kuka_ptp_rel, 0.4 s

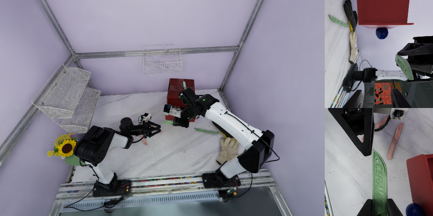R joints 34 87 86 -64 -18 -35, 262 -65 233, 16 49 -86, 95 -30 0, 18. L joints -21 102 31 70 69 -90, 262 30 176, -1 -100 0, 2 0 100, 35. Camera -126 19 847, 63 -3 -78, -7 -100 -2

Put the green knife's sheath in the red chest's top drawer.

R: PTP_REL {A1 -3.88, A2 7.52, A3 15.05, A4 -6.58, A5 -3.43, A6 -4.54}
R: GRIP(0.0)
L: PTP_REL {A1 0.00, A2 -0.02, A3 0.10, A4 -0.13, A5 -0.02, A6 0.00}
L: GRIP(35.8)
